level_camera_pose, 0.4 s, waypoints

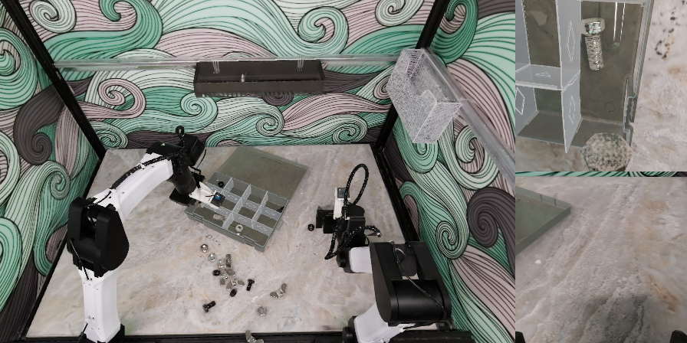R 233 805 522, 0 44 90, 100 -1 0, 93. L -208 762 530, 6 99 14, -39 15 -91, 15. Camera 881, -1 76 65, 100 2 0
R558701381500544590600499500093 L448690383506599514461515409015

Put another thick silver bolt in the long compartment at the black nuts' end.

L447700389504599512458513410000
